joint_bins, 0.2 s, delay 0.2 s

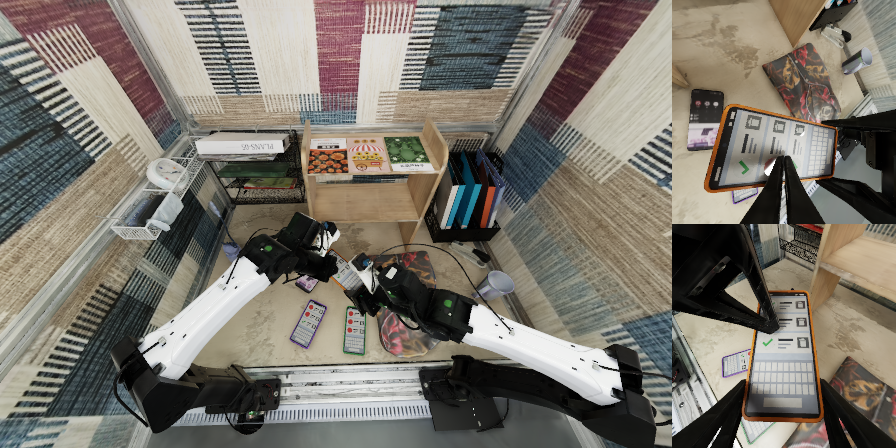R joints 57 65 54 -24 10 6, 224 -25 226, 57 58 -58, 71 -71 -1, 70. L joints -38 85 85 -57 18 -14, 262 37 241, 20 -56 -80, -53 -75 39, 0. Camera -24 37 799, 63 -2 -78, -5 -100 -1

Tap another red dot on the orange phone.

127 128 127 129 126 127 159 128 127 120 135 129 128 0
